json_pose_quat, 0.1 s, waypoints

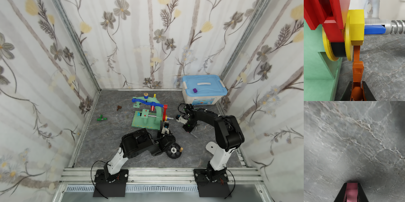R 305 -214 16, 2 3 -100, 75 -66 0, 15. L 314 -42 40, 95 -14 -28, -16 -99 -2, 14. Camera -126 60 897, 63 0 -78, 0 -100 0
{"right": {"position": [0.305, -0.214, 0.016], "rotation": [0.009, -0.912, -0.410, -0.015], "gripper": 0.015}, "left": {"position": [0.314, -0.042, 0.040], "rotation": [0.038, 0.796, -0.070, 0.600], "gripper": 0.014}}

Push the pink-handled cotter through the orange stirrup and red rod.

{"right": {"position": [0.308, -0.214, 0.045], "rotation": [0.049, -0.929, -0.362, -0.058], "gripper": 0.000}, "left": {"position": [0.316, -0.028, 0.044], "rotation": [0.038, 0.797, -0.072, 0.599], "gripper": 0.000}}
